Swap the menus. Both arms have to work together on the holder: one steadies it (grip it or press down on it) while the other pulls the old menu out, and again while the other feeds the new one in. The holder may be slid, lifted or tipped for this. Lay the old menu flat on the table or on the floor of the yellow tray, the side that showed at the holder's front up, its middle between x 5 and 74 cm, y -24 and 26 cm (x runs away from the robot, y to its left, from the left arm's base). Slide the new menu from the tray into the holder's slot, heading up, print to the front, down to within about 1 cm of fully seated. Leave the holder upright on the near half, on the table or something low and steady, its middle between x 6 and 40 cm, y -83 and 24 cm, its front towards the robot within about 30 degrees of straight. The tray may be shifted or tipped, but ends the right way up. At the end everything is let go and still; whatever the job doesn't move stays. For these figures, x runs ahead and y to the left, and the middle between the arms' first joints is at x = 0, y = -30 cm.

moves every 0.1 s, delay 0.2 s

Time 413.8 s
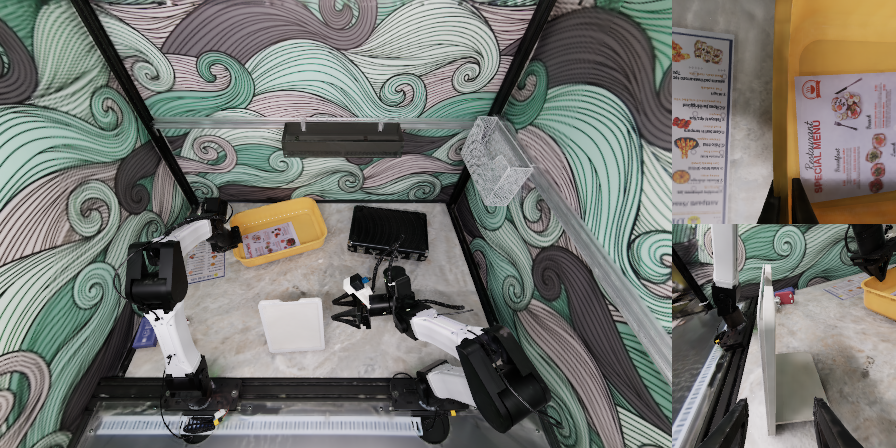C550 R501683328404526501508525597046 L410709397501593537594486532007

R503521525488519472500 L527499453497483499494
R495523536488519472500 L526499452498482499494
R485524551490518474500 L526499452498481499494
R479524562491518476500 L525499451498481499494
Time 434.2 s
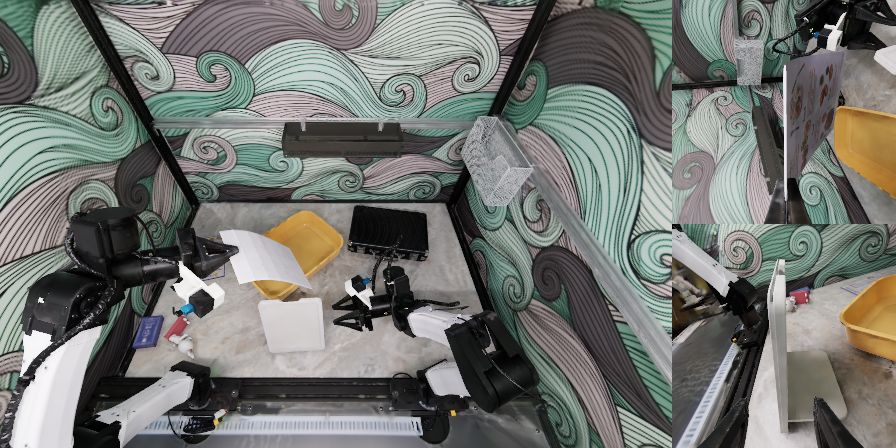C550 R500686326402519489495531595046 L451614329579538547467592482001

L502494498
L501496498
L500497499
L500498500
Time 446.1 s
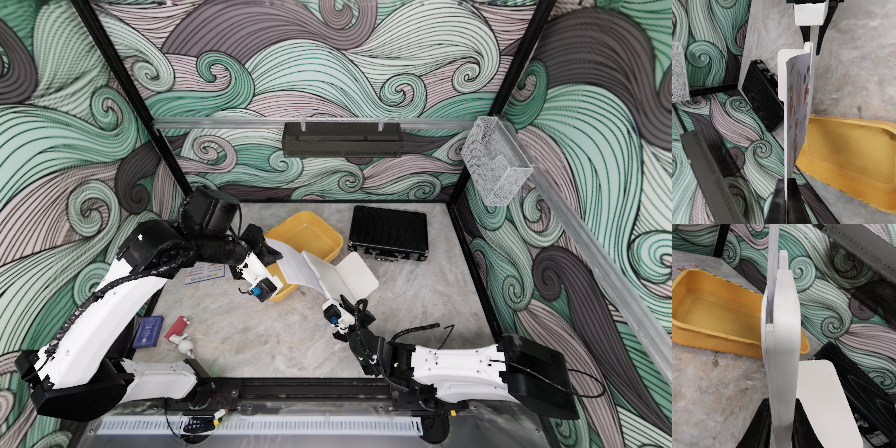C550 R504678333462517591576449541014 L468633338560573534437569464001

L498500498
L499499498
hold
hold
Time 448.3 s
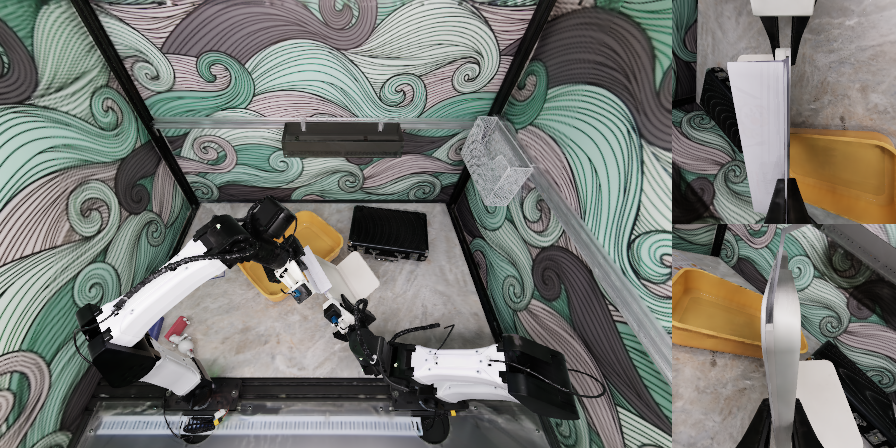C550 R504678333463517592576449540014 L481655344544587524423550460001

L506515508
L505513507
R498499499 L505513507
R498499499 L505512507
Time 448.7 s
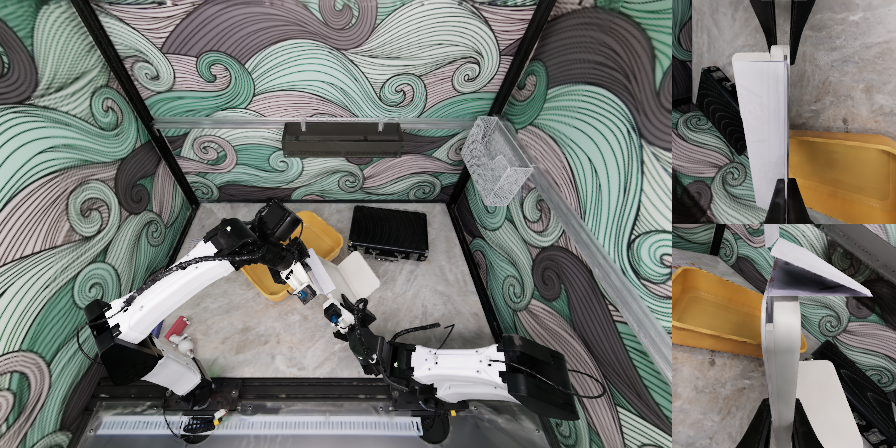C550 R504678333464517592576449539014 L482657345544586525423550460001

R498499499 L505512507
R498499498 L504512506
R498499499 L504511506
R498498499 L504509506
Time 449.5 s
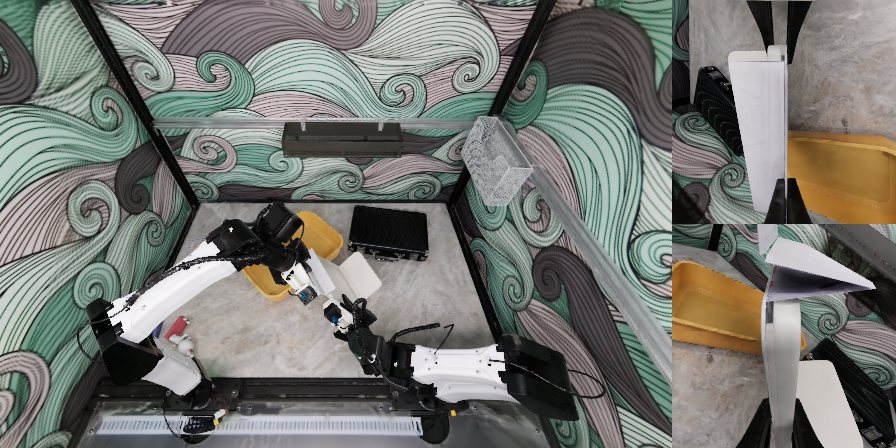C550 R505678334465518592576448539014 L482658345543587525423549460001

R497496498501498502490 L504505505
R497496498 L504505505
R497496499 L504504506
R497497498 L505501506
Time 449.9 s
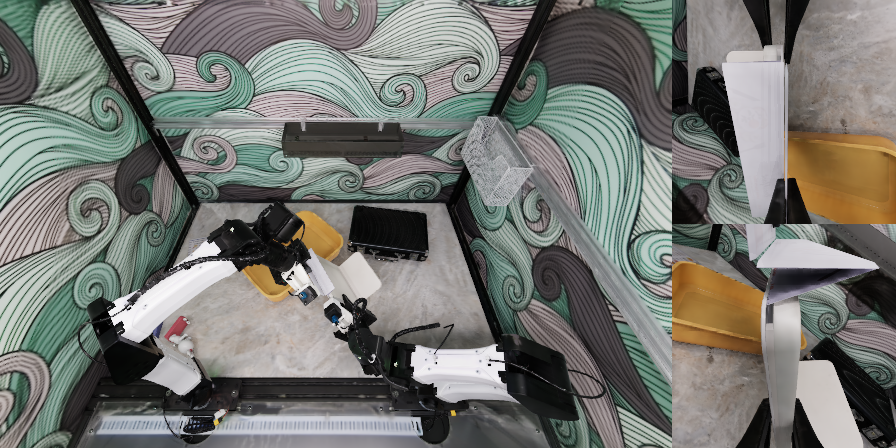C550 R505678334465517592577449539014 L482659345542588524422548460001

R499503498 L504495504501498497500
R502507499499500495490 L503490502502498496500
R502507499499500496490 L503490502502498496500
R502507499499500496490 L501493501502498496500
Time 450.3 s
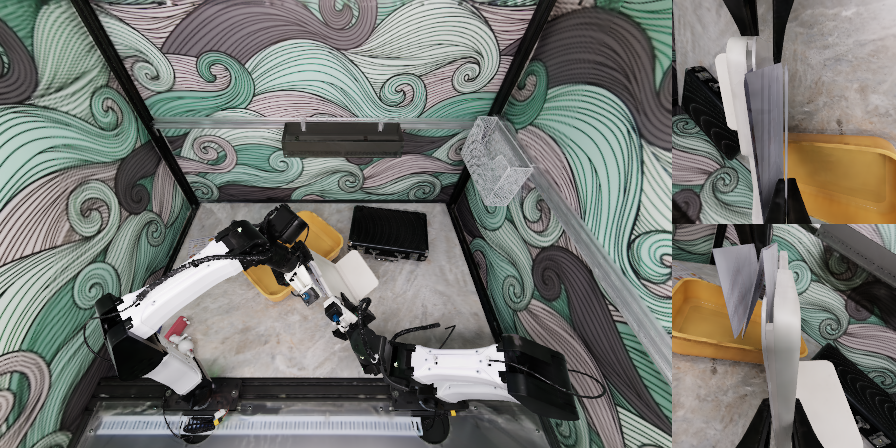C550 R504676333463514592578452539014 L482663345539589523421546459001

R502507499499500496490 L499495500502499496500
R502507499499500496490 L493501497501499497500
R502507500499500496490 L489505494501499497500
R502506501499501497490 L484502491
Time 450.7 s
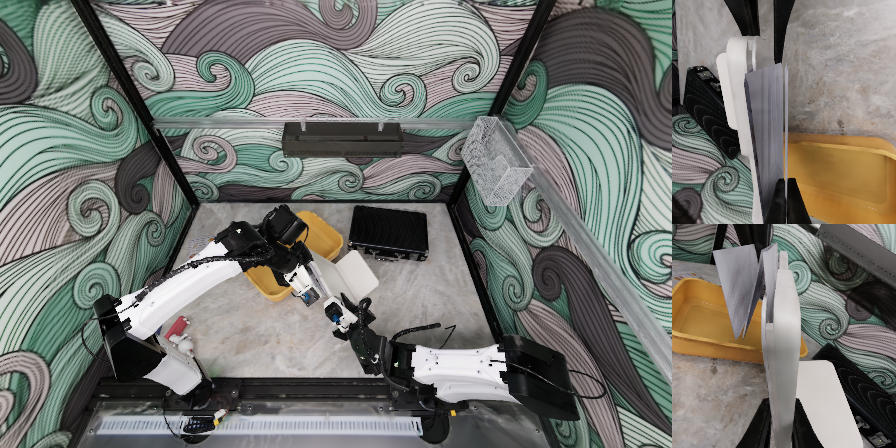C550 R504676333462515592578452540014 L482663345540588524422547459001

R502504501 L480497489
R503502502 L480488488
R505502503500503499490 L482483487499503501500
R505502504500503499490 L486479487498504502500
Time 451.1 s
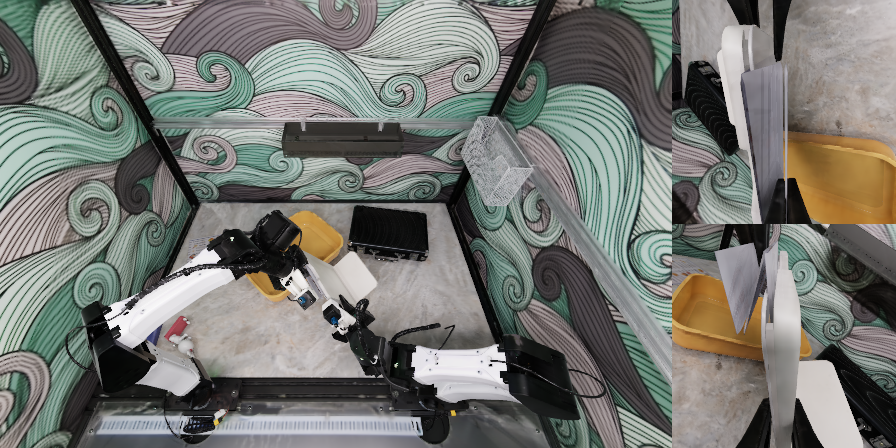C550 R503677332460516590576450542014 L479664345543586527425550457001

R505502504500503499490 L490474488498504502500
R505503504500503499490 L495471492499503501500
R505507503499503497490 L501472496499503501500
R505510502499502494490 L504477497498503501500
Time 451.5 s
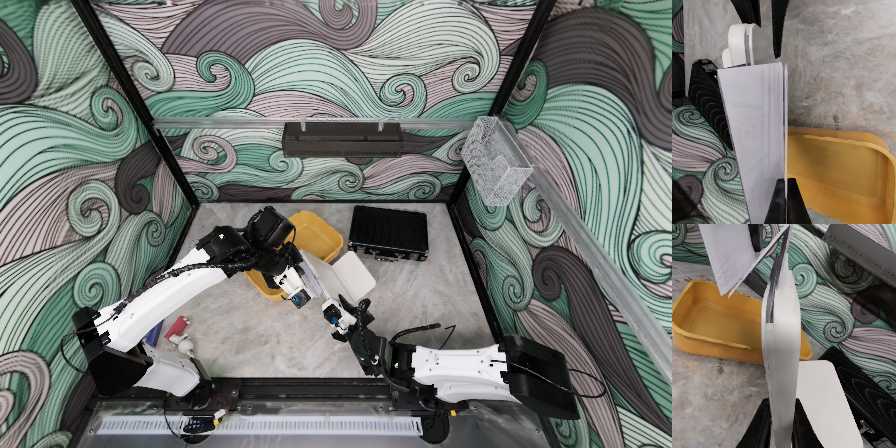C550 R502675332459514590577453542014 L477659344542587527424550458001

R504511501499502493490 L505479498
R502511500499500493490 L503483498
R500509499499499494490 L503485496500500496500
L500492494
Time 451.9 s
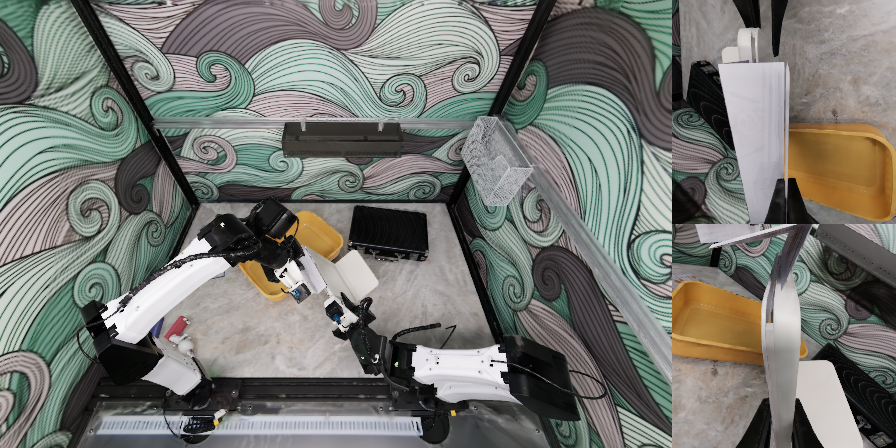C550 R504676333463515592578452540014 L478654345540588526422547459001

R498491500501500506490 L494501490497502503500
R498488500502500508490 L491503489497503505500
R499488500502501508490 L489504488497504506500
R499488500502501508490 L489505488497504506500
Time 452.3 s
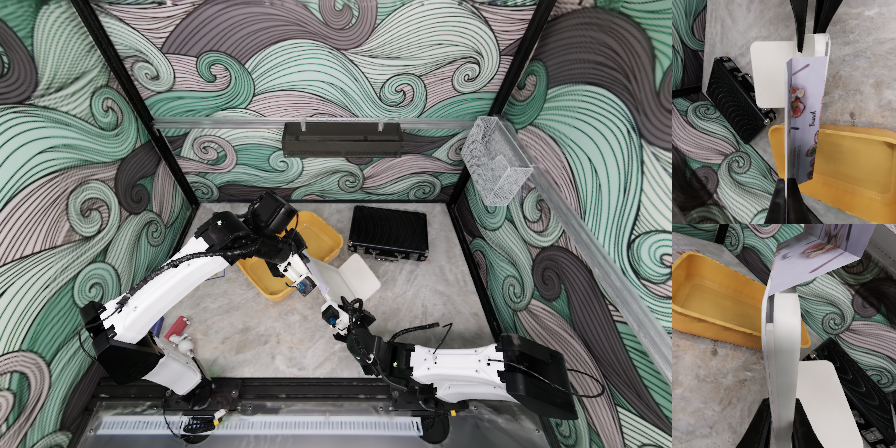C550 R504680333463521591572445542014 L481650347546584529427554458001

R500490500501501507490 L489507488496503506500
R501492501501501505490 L491506490497503505500
R502495501500501504490 L493504492497502503500
R502498501 L496501495
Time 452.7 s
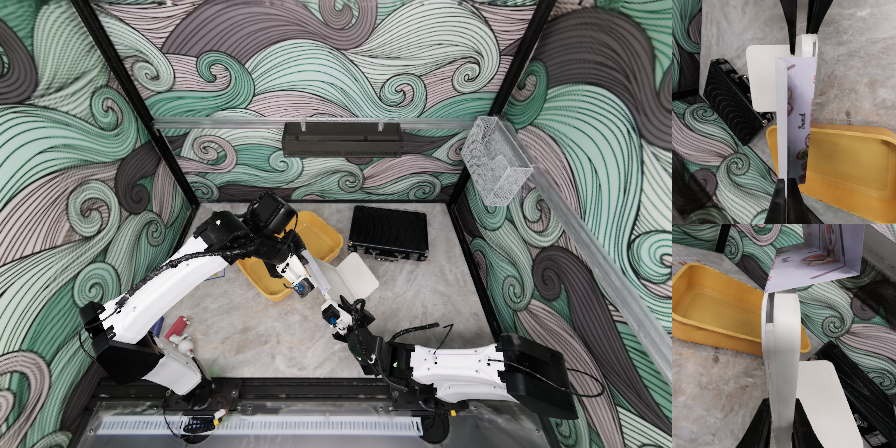C550 R503678333462517591575448541014 L479651345543586527424551458001

L498500497
L500498499
L501497500
L502497500
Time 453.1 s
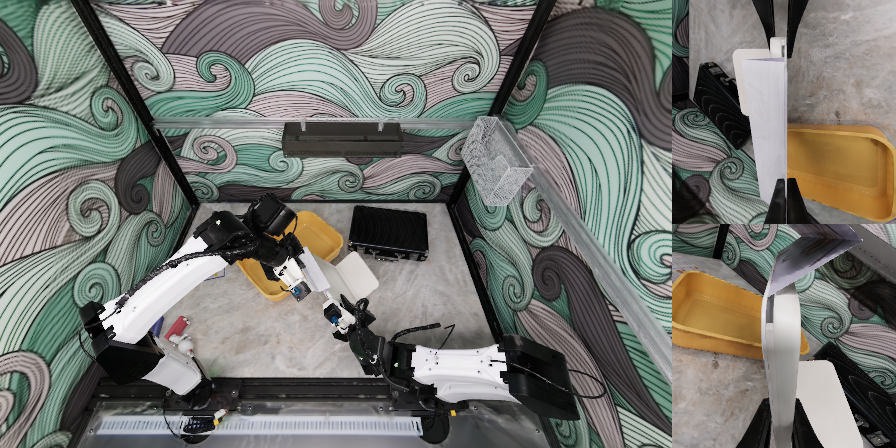C550 R504677333462516591577450541014 L478652344541588524423548458001

L502497500
L502497500
L502498500
L502499500
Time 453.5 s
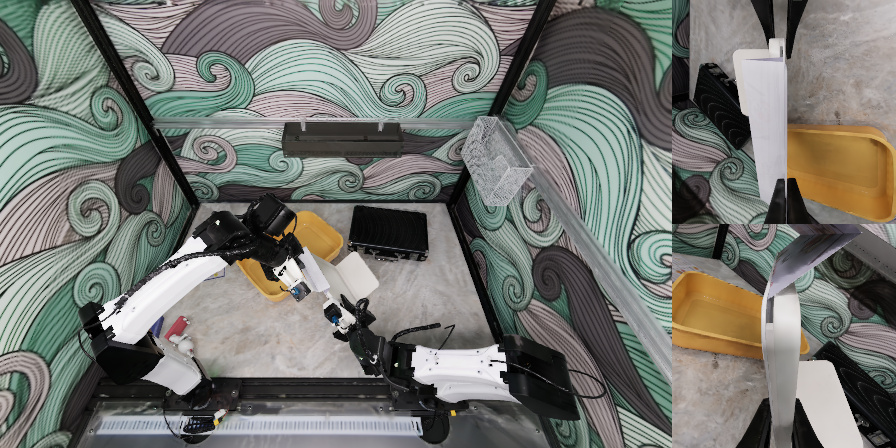C550 R504677333462516591577450541014 L478652343541588524423548458001

L502499501
L501499501
L501500501
hold
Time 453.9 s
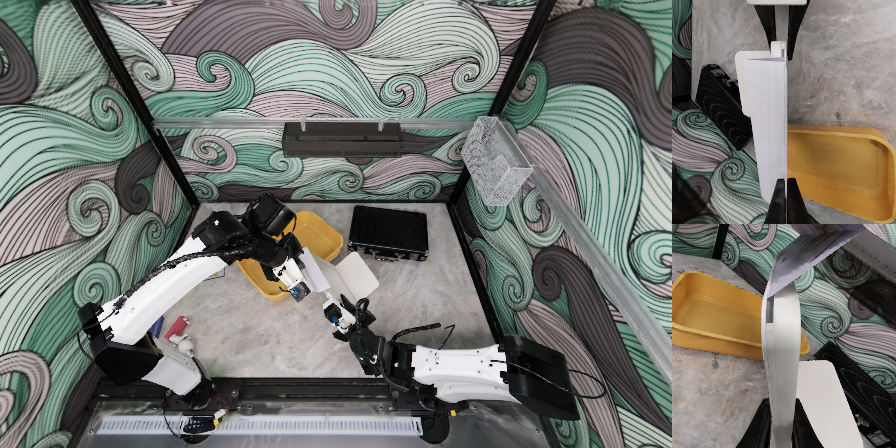C550 R504677333462516591577450541014 L478651343542587524423549459001

hold
hold
hold
hold
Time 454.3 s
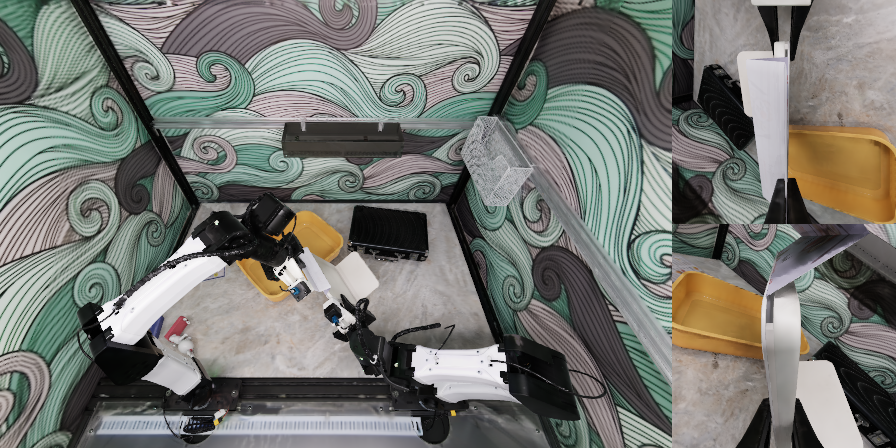C550 R504677333462516591577450541014 L479651343543587524423549459001

hold
hold
hold
hold
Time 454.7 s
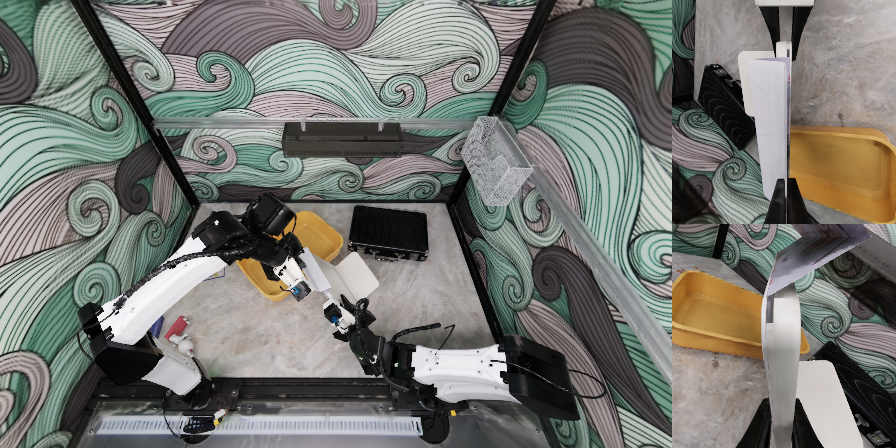C550 R504677333462517591576450541014 L479651343543587524424549459001

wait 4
L497497499
L495494498501500500500
L492485496502500498500
L488477493503500497500
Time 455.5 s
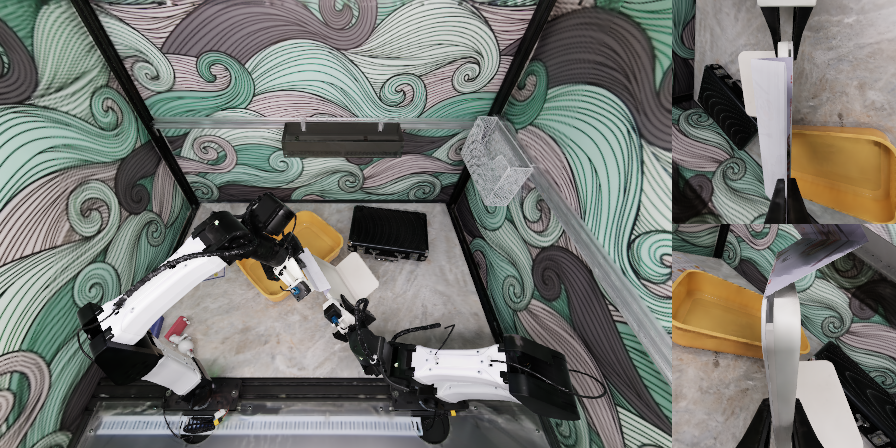C550 R504677333462517591576450541014 L479651343543587524424549459001

L488476493502500497500
L490479494502500497500
L493488496
L495495498
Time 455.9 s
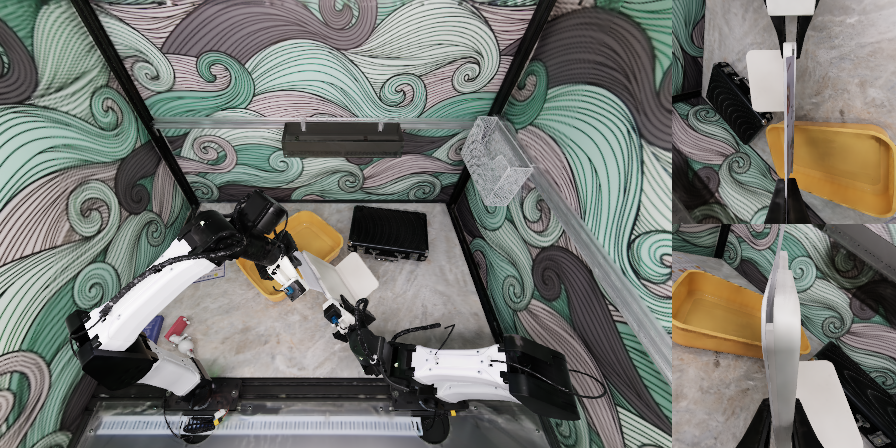C550 R504677333462517591576450541014 L476646342546585527425553460001

L497497499
L498497500
L498496500
L498496500
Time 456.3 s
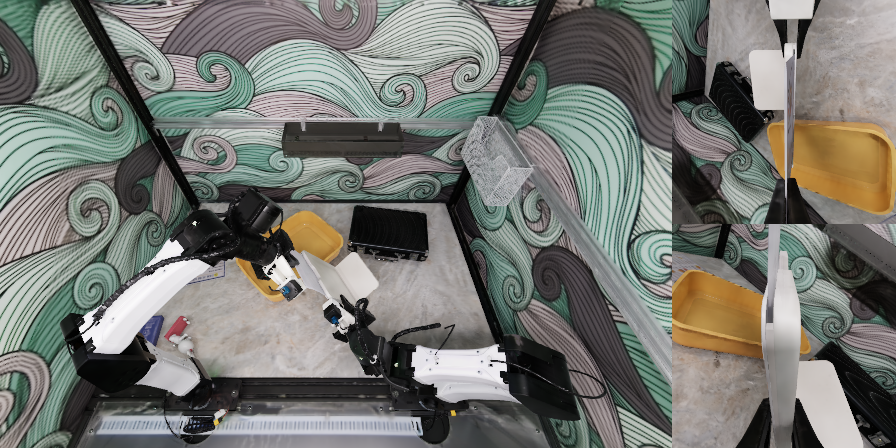C550 R504677333462517591576450541014 L475644341546584527426554459001

L499497500
hold
hold
hold
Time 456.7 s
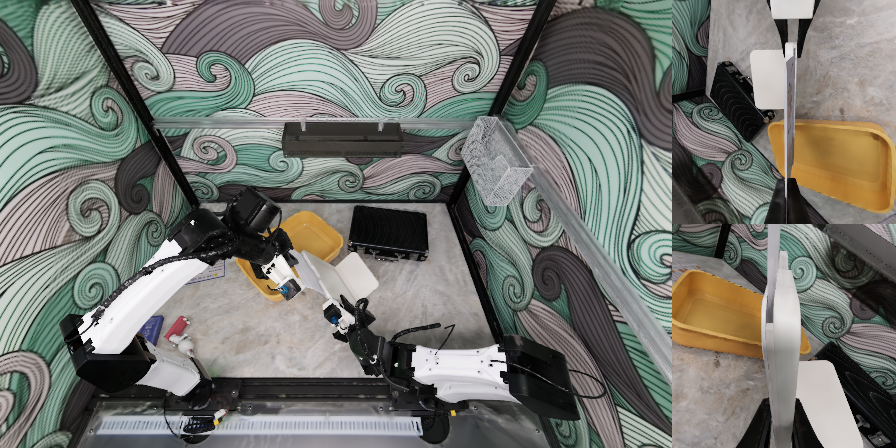C550 R504677333462517591576450541014 L475644341546584527426554460001

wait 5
L500500500500499499500
L500501500
L500501501500498499500
hold
hold
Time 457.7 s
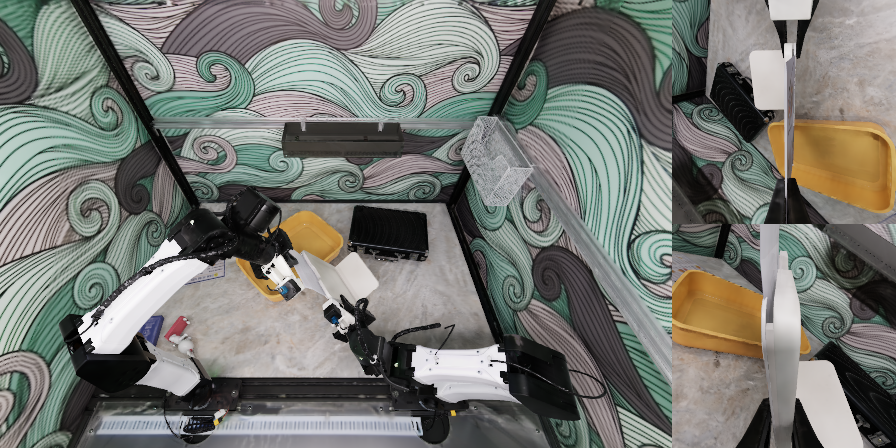C550 R504677333462517591576450541014 L475643341546584527426554460001

L500502500
L500503500
hold
hold
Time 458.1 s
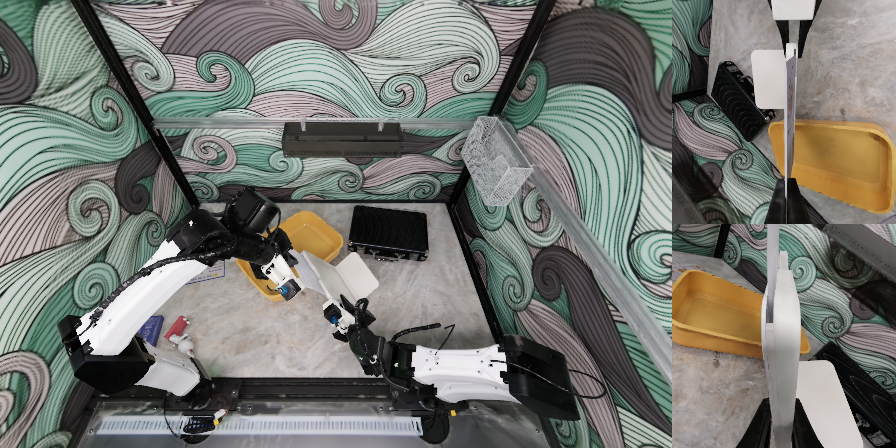C550 R504677333462517591576450541014 L475643341547584528427555459001

hold
hold
L511520507498499503500
L521539513497499505500
L524549516496499506500
